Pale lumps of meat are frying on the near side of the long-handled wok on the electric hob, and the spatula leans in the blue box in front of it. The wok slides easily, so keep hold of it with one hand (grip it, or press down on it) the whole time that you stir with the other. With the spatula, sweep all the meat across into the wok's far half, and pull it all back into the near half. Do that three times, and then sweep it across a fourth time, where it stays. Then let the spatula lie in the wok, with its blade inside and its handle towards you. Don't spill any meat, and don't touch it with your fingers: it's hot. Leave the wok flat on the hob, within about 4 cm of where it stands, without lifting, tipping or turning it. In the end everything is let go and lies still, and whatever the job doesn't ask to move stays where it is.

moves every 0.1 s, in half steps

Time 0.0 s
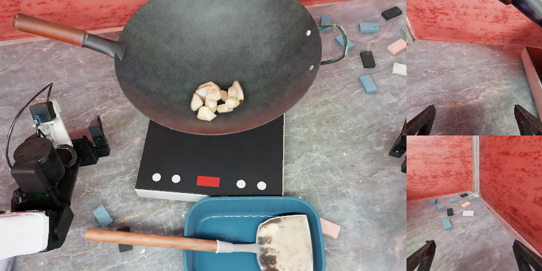C560 R592649339530509595595501470091 L421657352491530595599493512091

R491482507494498504460 L503492486494504494474
R483464517485494507460 L506482474489506487474
R474436528481492511460 L511470459482510479487
R467428536475490514480 L512466449476512472500
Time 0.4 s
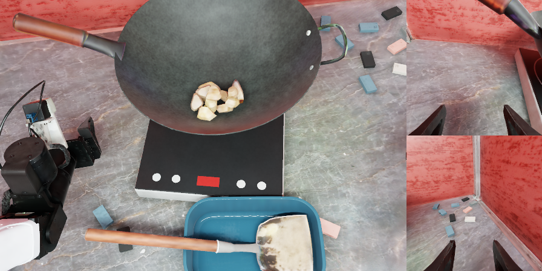C560 R591642341529510595596502470043 L423653349494532595599490509066

R468468528465490513490 L512486453472512472500
R466492524455490513500 L518492451468514470500
R464494521451488514500 L520494447464516467500
R467484518459488513500 L520492451468514472500
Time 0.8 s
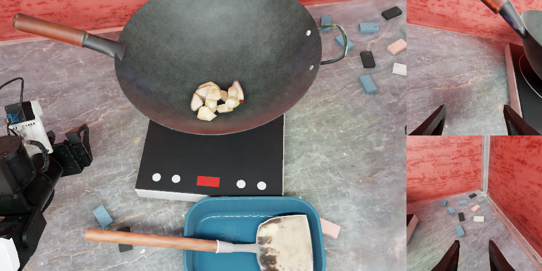C560 R586633347524525594597503475033 L423649342504542591597478506066

R465460517465488515500 L520480447468516470500
R461460517463488517500 L524480442467518465500
R465470513467490514500 L520484447472514470500
R462478519465488515500 L522484442470516468500
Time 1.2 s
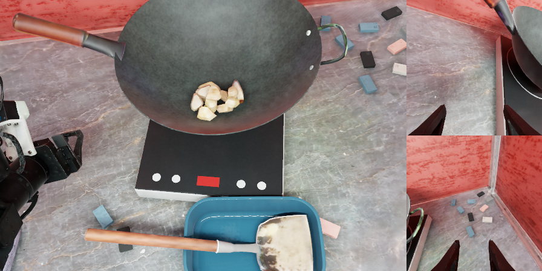C560 R581621353516539591598507480033 L425644334516552584593465504066

R458494519457488517500 L525488434467518463500
R452494526454486519500 L520492425465520459500
R448490528456484521500 L520494421465522457500
R446502522454484521500 L524504418465526455500
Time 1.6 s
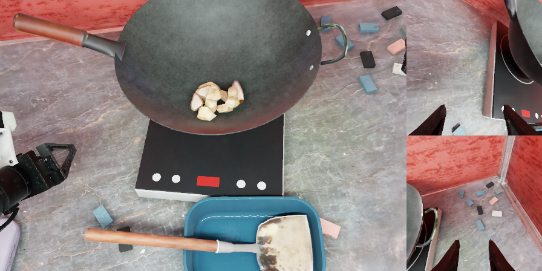C560 R576617359508553584598510484033 L424644327528560575587451506066

R446510520452484520500 L528508416465528455500
R444518518452484520500 L530508416467530453500
R445518516452484520500 L533506414469530454500
R447530514452484520500 L537500415471530454500
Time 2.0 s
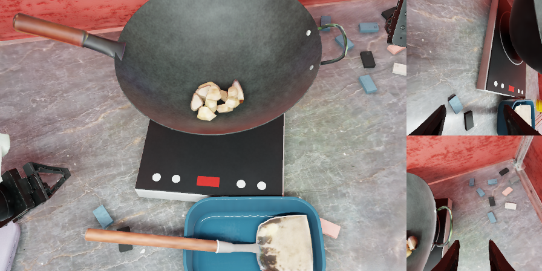C560 R569616367496571570598517489033 L424648315548565559575434512066

R447540514452484520500 L543496413473530454500
R445560512452484520500 L555494414476528452500
R445572512452484520500 L565492415476526452500
R452564504459486517500 L574490419476528452500
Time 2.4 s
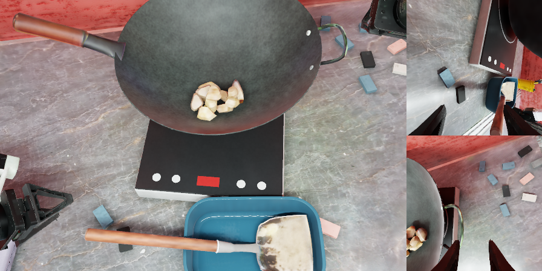C560 R562624373484583554597524492033 L428651304566562542563424513066

R460550497467490516500 L578492426478526450500
R473526488477494510500 L562490443483518459500
R481508485487496507500 L563488457487520461500
R487500487494498506500 L560484470493522461500
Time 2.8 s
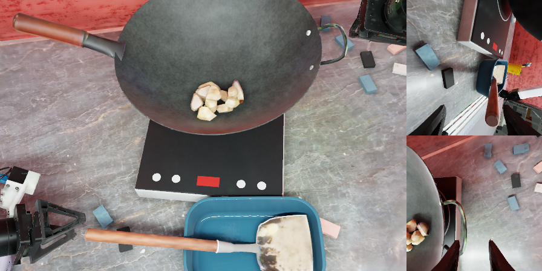C560 R559628373480587545596527492033 L435653297579554529553416513066

R489500491496498504500 L556484476495520464500
R488500493 L552484480495516464500
R488500493 L545480485498512468500
R490498495 L543480489496512470500
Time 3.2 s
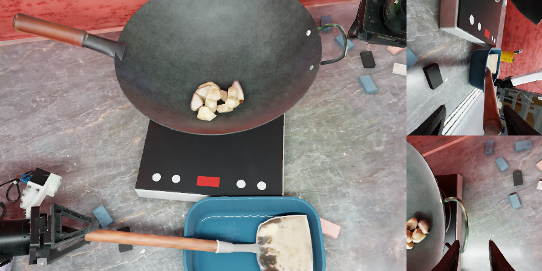C560 R558629372479587544596527492033 L441655295588545519544410507066

R494498498 L539478491496510472500
L533478492494508473500
L525478492494502477500
L525478490492502477500
